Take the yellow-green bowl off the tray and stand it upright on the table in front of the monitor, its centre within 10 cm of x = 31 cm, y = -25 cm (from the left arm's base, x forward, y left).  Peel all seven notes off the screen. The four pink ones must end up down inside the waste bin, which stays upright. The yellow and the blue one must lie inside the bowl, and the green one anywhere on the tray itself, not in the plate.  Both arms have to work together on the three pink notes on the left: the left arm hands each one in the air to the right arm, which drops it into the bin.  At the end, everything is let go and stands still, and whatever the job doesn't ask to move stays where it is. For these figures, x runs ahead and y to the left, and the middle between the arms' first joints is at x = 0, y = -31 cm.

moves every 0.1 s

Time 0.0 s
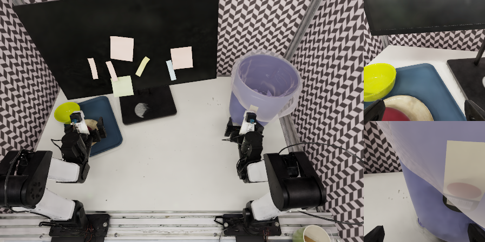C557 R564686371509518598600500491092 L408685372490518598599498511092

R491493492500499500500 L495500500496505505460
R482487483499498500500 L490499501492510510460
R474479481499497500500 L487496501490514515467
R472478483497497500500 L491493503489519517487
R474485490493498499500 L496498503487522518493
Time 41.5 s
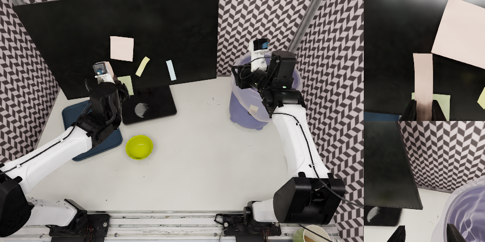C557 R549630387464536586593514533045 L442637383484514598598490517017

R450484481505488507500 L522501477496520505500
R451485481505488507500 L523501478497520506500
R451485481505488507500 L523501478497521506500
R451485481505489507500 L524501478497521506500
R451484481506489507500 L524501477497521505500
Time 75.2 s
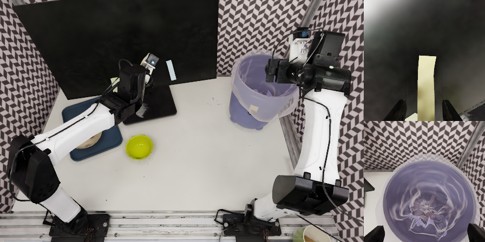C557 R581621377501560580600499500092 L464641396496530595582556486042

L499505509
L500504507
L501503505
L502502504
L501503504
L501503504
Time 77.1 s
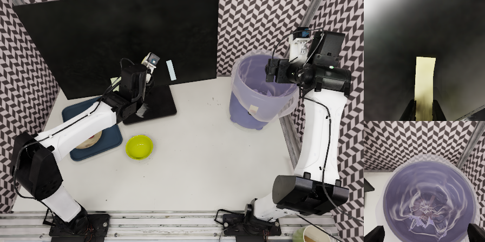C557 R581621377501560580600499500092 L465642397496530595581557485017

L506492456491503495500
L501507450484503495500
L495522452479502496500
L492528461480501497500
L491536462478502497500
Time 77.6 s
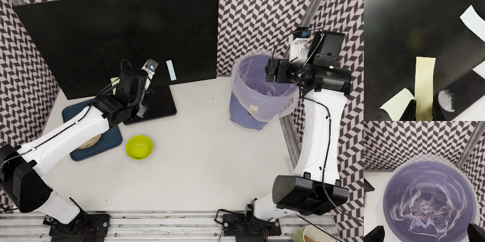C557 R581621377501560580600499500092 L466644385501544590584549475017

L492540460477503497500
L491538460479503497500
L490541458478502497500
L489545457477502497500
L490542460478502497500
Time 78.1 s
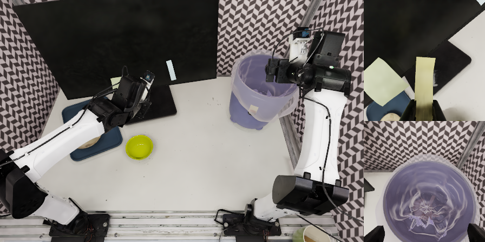C557 R581621377501560580600499500092 L465655374507563578585538462017

L489543459478502497500
L489542457477502497500
L488539460479502497500
L486539459478502497500
L486541457477502497500
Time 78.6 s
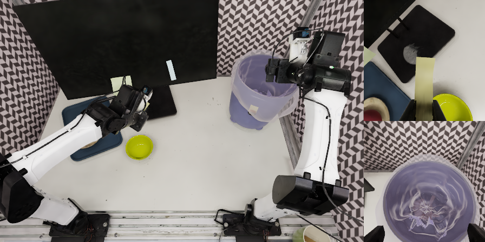C557 R581621377501560580600499500092 L463668364512578561585524452017

L487538459479501498500
L488540458478502498500
L488541459478502498500
L487541460479501497500
L489530466484501498500
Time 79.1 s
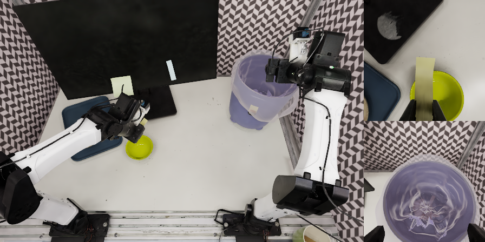C557 R581621377501560580600499500092 L460682355516589543584511447017

L492527471487501499500
L493523476489501499500
L493525479490500499500
L493524481491500499500
L494522483492500500500
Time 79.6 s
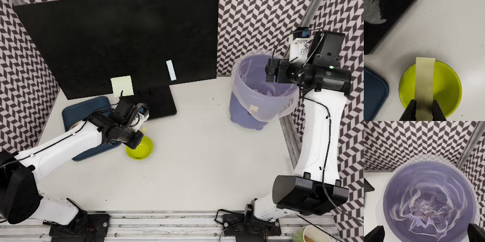C557 R581621377501560580600499500092 L459689351518592535584504445017

L494520484492500500500
L494520485492500501500
L493521484492500501500
L493521483492500502500
L493521483492500502500
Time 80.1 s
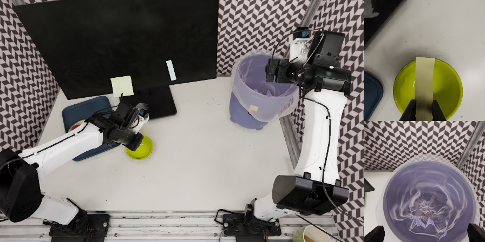C557 R581621377501560580600499500092 L459692350520593532584501445017

L494517484493500502500
L493515485494500502500
L493513485494500502500
L493512485494500502500
L493511485494500502500
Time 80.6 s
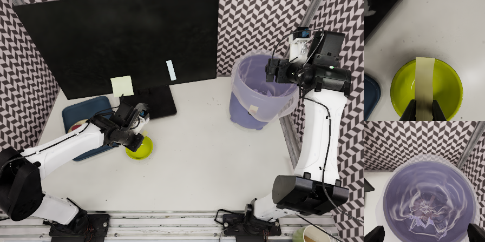C557 R581621377501560580600499500092 L459694350520593531583500445017

L492511485494500502500
L493509487495500502500
L494505490496500502500
L497501494
L498499497
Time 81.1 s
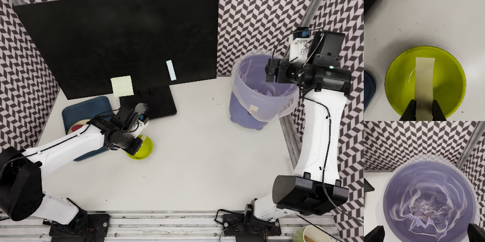C557 R581621377501560580600499500092 L458697346518595526583499445017

L499499498
hold
L500498500
L501498501
L501498501
L501498501
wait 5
L500512501
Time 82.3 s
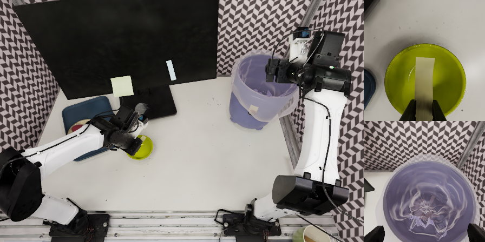C557 R581621377501560580600499500092 L457697346518595526583499445017

L500526500
L500532500
L501531501
L503524505
L503519506
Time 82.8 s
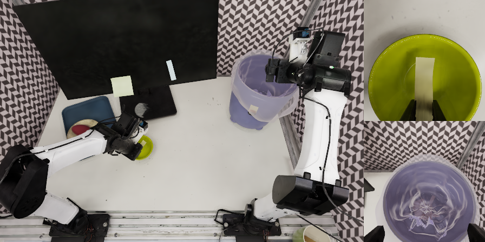C557 R581621377501560580600499500092 L457705345518595526583499445017

L503514505501500499518
L502510504501500500518
L501508503500500500512
L500508501
L499498499500499500500
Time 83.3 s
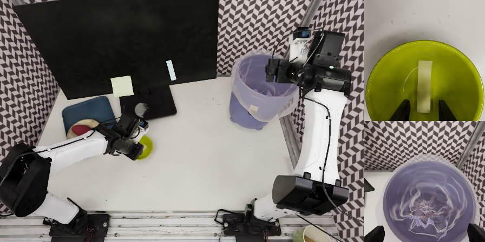C557 R581621377501560580600499500092 L457706346519594528584499445034

L499487498501498500500
L502467500503495498500
L505448504507493495500
L515435514511489492500
L521434519514487491500
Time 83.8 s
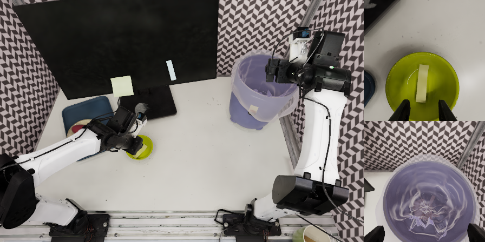C557 R581621377501560580600499500092 L460691348524590536587497451034

L525443522514484491500
L525450525514482491500
L525452529515481490500
L526451533516480490500
L528453535516480489508
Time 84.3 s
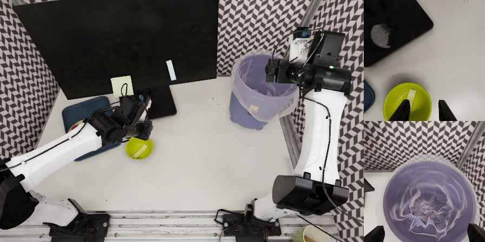C557 R581621377501560580600499500092 L472672356527579555594492466035

L529452536517480489508
L529451537518480488505
L529449537519479488500
L529448538519479487500
L528448538520479487500
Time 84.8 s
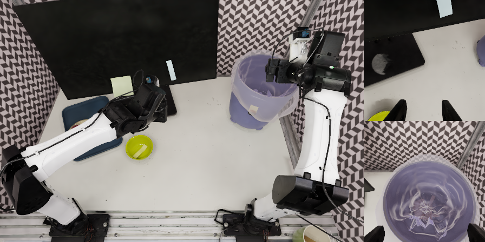C557 R581621377501560580600499500092 L484655368524564573597483484042

L526450539519479488500
L525452540519479488500
L520464538515481491500
L512477533512484494500
L505487526508488497500
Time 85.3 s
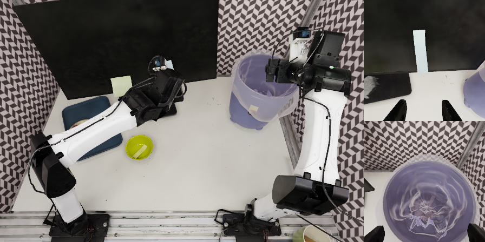C557 R581621377501560580600499500092 L494643381515549586596473499042

L501494521506491499500
L500496519505493499500
L499497517504494499500
L499498517503495500500
L499498517503495500500
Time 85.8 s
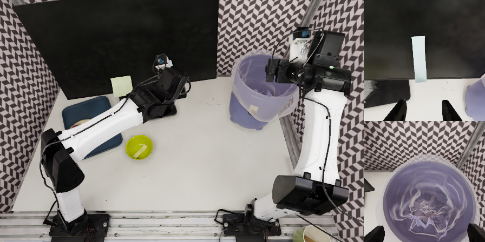C557 R581621377501560580600499500092 L495643385511547588596473502042

L499499516503495500500
L499500515503495500500
L498500513503496500500
L498498511503496500500
L499496509503497500500
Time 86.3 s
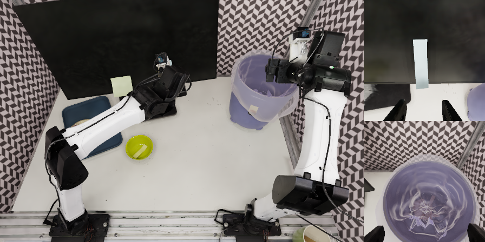C557 R581621377501560580600499500092 L494645387509547588596473504042

L500496508503497500500
L500496508503497500500
L500496508503497500500
L499497506503497500500
L498498504
